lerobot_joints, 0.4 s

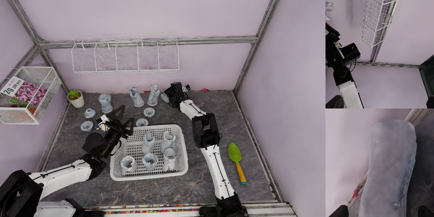R joints 16 154 129 -10 2 68, 678 -120 56, 80 19 -57, -42 -50 -75, 74. L joints -33 77 29 58 -5 -99, 349 94 284, 87 -47 17, -6 24 97, 89. Camera -116 -50 876, 64 -1 -77, -3 -100 -1
{"right_j1.pos": 15.8, "right_j2.pos": 153.9, "right_j3.pos": 128.9, "right_j4.pos": -9.8, "right_j5.pos": 1.6, "right_j6.pos": 68.4, "right_grip.pos": 83, "left_j1.pos": -33.1, "left_j2.pos": 76.6, "left_j3.pos": 28.7, "left_j4.pos": 57.6, "left_j5.pos": -5.2, "left_j6.pos": -99.4, "left_grip.pos": 100}

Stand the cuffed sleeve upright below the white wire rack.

{"right_j1.pos": 15.9, "right_j2.pos": 160.7, "right_j3.pos": 139.8, "right_j4.pos": -15.2, "right_j5.pos": 2.4, "right_j6.pos": 68.4, "right_grip.pos": 82, "left_j1.pos": -33.1, "left_j2.pos": 76.6, "left_j3.pos": 28.7, "left_j4.pos": 57.6, "left_j5.pos": -5.2, "left_j6.pos": -99.4, "left_grip.pos": 100}
